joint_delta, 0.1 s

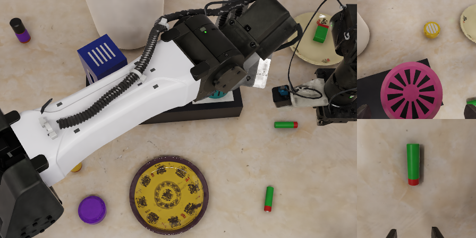R joints 1 105 72 -57 0 -90, 326 -301 66, 0 1 -100, 100 0 0, 34. L joints -55 127 122 -54 -26 -36, 374 -94 196, 63 -13 -77, -20 -98 0, 91. Camera 3 -2 745, 41 -2 -91, -1 -100 2

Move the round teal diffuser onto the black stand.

R500500500500500500499 L513514492524509514501
